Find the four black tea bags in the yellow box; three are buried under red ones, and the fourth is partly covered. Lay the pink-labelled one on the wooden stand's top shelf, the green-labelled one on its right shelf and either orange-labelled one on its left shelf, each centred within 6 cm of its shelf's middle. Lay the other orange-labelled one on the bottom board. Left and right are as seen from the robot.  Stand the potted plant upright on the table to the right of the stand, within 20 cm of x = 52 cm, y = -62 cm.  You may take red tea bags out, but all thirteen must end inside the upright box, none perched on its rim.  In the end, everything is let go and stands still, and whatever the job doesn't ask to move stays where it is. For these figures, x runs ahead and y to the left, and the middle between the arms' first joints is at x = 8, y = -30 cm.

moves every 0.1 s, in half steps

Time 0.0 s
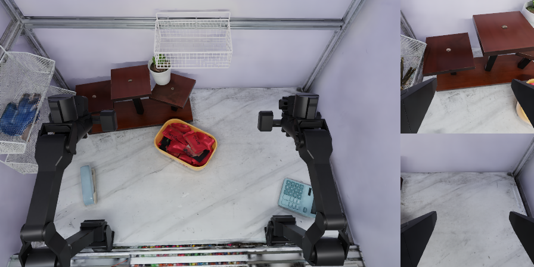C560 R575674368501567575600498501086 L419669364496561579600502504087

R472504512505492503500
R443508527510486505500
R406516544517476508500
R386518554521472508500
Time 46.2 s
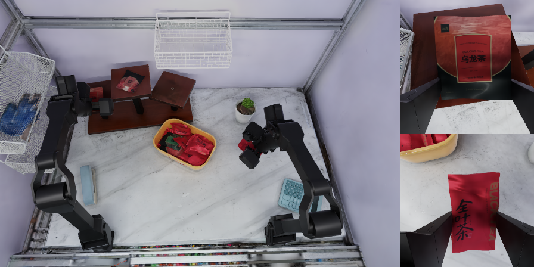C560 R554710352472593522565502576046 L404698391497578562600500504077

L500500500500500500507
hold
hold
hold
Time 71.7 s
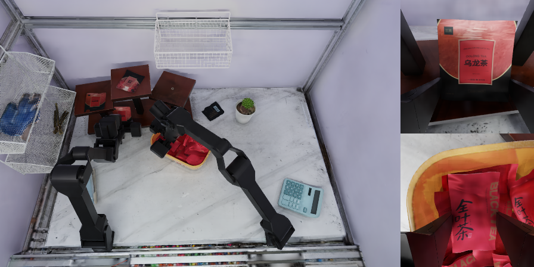C560 R474730368477596514555501583046 L422733396497549587600500503075

L501504498
hold
L501504498
L499504498
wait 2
R500500500500500500514 L500502500500500500514
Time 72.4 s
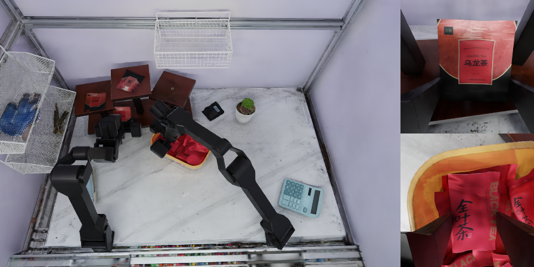C560 R474730368477596514555501583049 L422733396497549587600500503077

R500500500500500500513 L500500500500500500510
R500500500500500500508 L500502500500500500505
hold
L498496501
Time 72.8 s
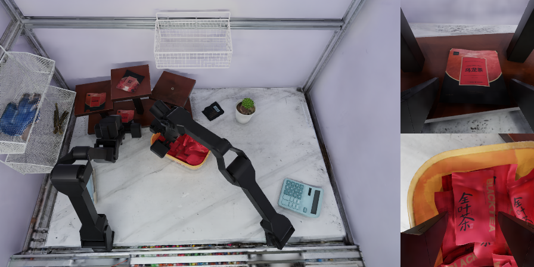C560 R474730368477596514555501583058 L422734395497550587600500503083

hold
hold
R505474496504500505500 L498488480
R511448495505500509500 L497476459
R542434500510516514500 L496466443498500499500
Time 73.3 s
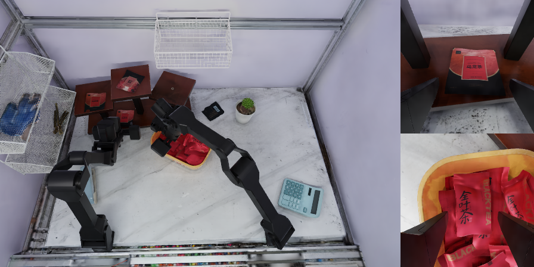C560 R476723368474595517556500583058 L422730390497550587600500503083

R575436508510534514500 L494460435
R605460518510552512500 L503452422492500500500
R621480523509562508500 L511446414484500501500
R623494537508568506500 L521440407477500498500
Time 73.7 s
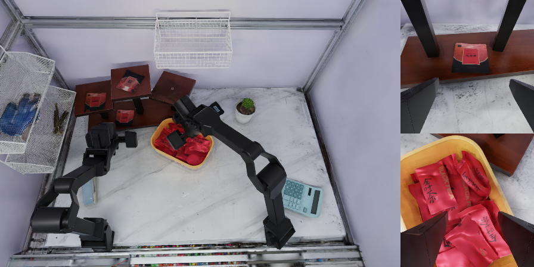C560 R497715372477591534582499557058 L423720375498556583600500502083

R619496551508570506500 L522438404475500499500
R598504574508568506500 L520450424479500500500
R580514591506568505500 L514464446485500500500
R559522604505564503500 L507482475494500500500
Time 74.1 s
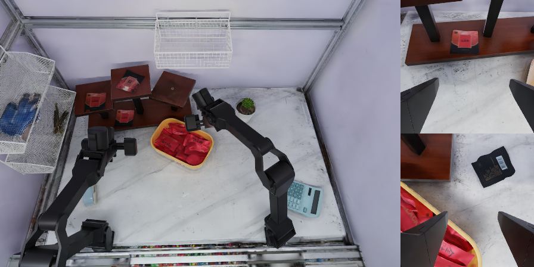C560 R516716387494589546599499513058 L427711361498567575600500502083

R547524607505560503500 L502494491
R528538592502544501500
R516548579502532501500
R506552557500520500500
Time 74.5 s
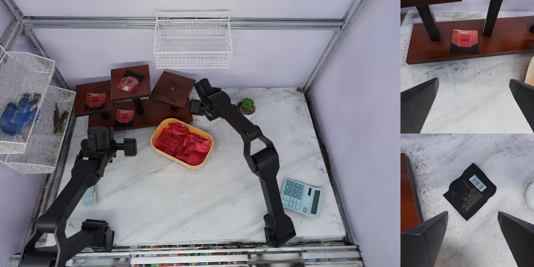C560 R521725405508588548599499484058 L427710360498567574600500502083

R499546540500512500500
R498524521500506500500
R498508507
hold
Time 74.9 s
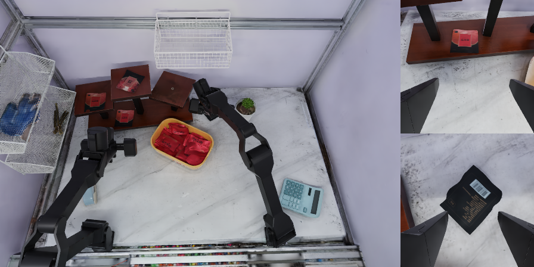C560 R521730408510588547598499480058 L427710360498567574600500502083

hold
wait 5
R504516515
R506530529500502500500
R505540532
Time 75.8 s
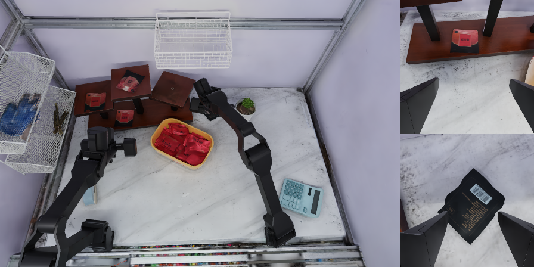C560 R522734412511588547598499479058 L427710360498567574600500502083

R504538528500502500500
R501532516
R500526508
R498516499500494500500
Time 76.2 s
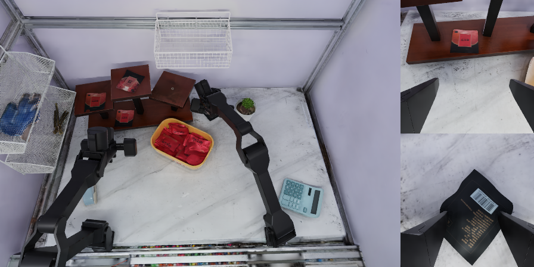C560 R522739415511587548598499479058 L427710360498567574600500502083

R496506493498486501500
R496508487496476499500
R495506483496470499500
R494508481497466497500
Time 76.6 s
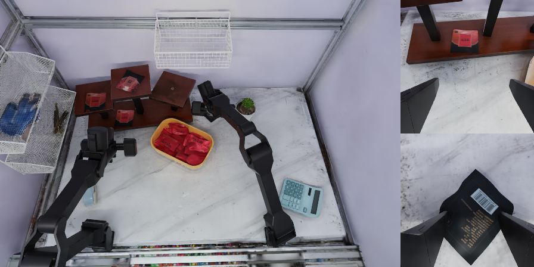C560 R522739413503588548600500494058 L427710360498567574600500502083

R494506479497464497500
R492506479498464499500
R494506481496466499500
R495508483496470499500
